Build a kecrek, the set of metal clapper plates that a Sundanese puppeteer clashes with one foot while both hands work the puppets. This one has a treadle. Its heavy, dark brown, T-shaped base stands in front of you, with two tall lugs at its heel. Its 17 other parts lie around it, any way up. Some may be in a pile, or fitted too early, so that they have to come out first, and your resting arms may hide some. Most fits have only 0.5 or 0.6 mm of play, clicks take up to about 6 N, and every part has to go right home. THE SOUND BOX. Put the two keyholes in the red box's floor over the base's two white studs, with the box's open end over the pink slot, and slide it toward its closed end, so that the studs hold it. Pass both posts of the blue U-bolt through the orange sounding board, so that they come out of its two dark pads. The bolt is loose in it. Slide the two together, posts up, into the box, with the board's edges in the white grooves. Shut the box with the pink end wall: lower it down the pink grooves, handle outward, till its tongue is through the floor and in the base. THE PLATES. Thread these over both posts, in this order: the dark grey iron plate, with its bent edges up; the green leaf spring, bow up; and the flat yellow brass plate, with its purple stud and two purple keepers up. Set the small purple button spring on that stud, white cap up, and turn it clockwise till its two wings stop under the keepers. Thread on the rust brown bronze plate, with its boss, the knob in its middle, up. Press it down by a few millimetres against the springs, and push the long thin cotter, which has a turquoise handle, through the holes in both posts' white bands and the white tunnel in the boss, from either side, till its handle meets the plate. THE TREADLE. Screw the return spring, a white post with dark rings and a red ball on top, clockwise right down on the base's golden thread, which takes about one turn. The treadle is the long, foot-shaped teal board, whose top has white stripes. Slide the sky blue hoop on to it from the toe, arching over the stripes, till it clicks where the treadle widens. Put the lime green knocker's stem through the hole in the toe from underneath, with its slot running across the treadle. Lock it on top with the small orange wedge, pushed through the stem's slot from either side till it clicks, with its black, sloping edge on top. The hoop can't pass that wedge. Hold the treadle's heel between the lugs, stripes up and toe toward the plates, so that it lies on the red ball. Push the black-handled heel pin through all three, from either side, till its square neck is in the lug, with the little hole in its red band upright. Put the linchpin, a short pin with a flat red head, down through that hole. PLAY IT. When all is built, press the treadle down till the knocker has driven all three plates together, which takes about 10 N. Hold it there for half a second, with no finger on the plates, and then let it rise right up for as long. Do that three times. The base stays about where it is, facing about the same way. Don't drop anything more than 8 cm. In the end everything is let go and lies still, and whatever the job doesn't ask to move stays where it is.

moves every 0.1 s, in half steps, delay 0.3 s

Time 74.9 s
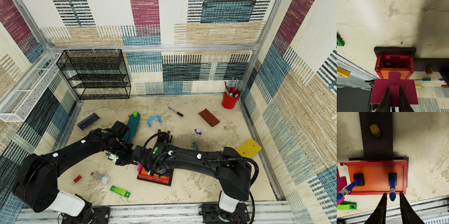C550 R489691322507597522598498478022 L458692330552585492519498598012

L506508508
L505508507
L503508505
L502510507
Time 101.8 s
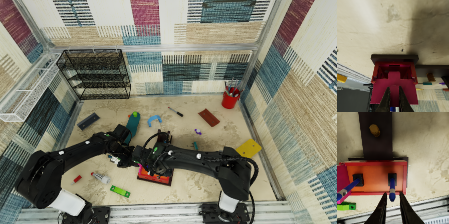C550 R489691322507597522598498478022 L458698330552585492519497598012

L499528502
L499528502
L500522503
L499518502
L499518502
L499518502
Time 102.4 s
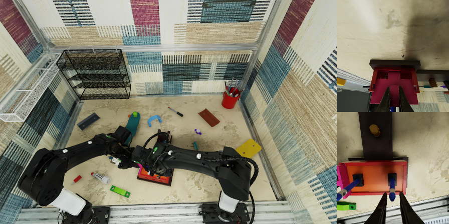C550 R489691322507597522598498478022 L458702330552585492519498598012

L499514502
L497512500
L496510499499500502490
L496506499
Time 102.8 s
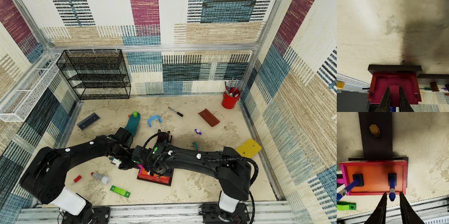C550 R489691322507597522598498478022 L458705330552585492519498598012

L497504500
L496504499
L496504499
L497504500
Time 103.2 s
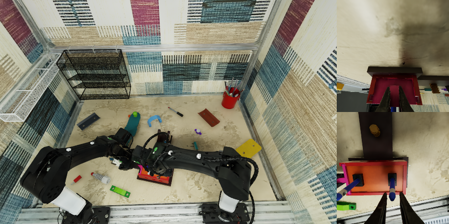C550 R489691322507597522598498478022 L458705330552585492519498598012

L497504500
L497504500
L497504500
L498504499
L498504499
L498504499
L498504499
L498504499
L498504499502500501514
L498504499502500501508
L497504500502500501505
hold
L500494503
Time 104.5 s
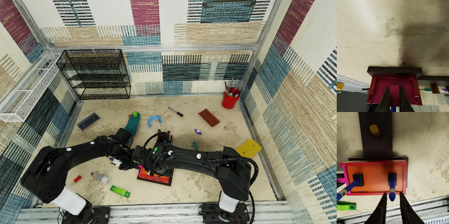C550 R489691322507597522598498478022 L458706330551585492519498598017

L502494501
L502494501
L484462507
L467430512
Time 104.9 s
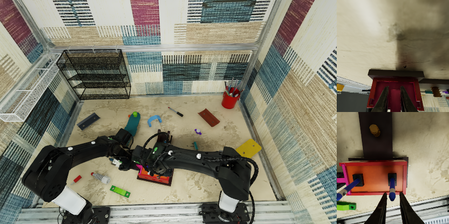C550 R489691322507597522598498478022 L458707330550586491519499598019

L451394519508504491500
L444372526513512485500
L452388530521522481500
L466410531525532479500
